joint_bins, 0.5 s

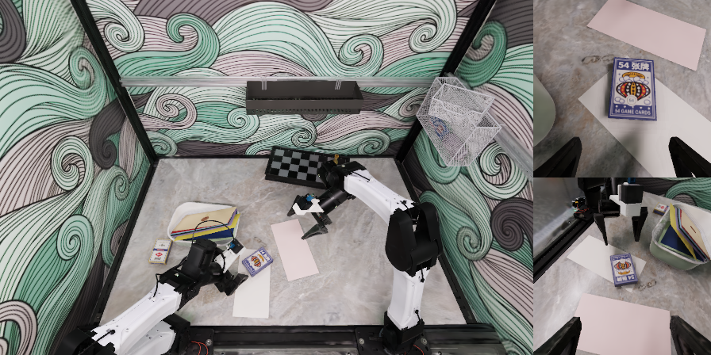R joints 21 114 95 -75 -55 -98, 291 -46 165, -33 75 -58, 90 43 5, 84. L joints -25 54 16 -11 19 16, 200 149 52, 42 -56 -71, -77 -64 6, 85. Camera -128 53 884, 65 0 -76, -1 -100 0

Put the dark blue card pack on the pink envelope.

133 134 141 118 131 125 239 116 150 130 153 125 125 243
